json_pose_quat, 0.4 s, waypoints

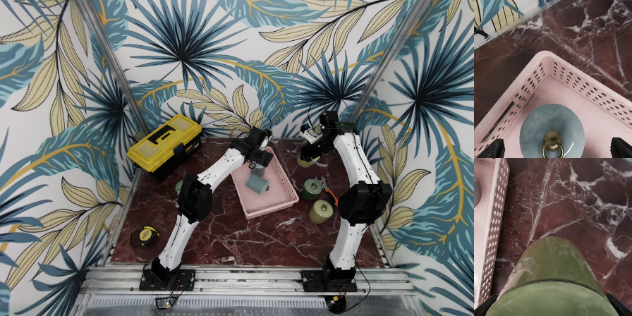R 467 -279 197, 34 9 -94, 48 -87 9, 79. L 496 -66 151, 53 -40 -75, -61 -79 0, 88. Camera -97 59 880, 62 -1 -79, 0 -100 2
{"right": {"position": [0.467, -0.279, 0.197], "rotation": [0.000, -0.951, -0.251, -0.179], "gripper": 0.079}, "left": {"position": [0.496, -0.066, 0.151], "rotation": [0.114, 0.885, -0.300, 0.337], "gripper": 0.088}}

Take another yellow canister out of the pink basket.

{"right": {"position": [0.479, -0.284, 0.103], "rotation": [0.011, -0.965, -0.244, -0.095], "gripper": 0.038}, "left": {"position": [0.497, -0.061, 0.132], "rotation": [0.101, 0.896, -0.295, 0.316], "gripper": 0.089}}
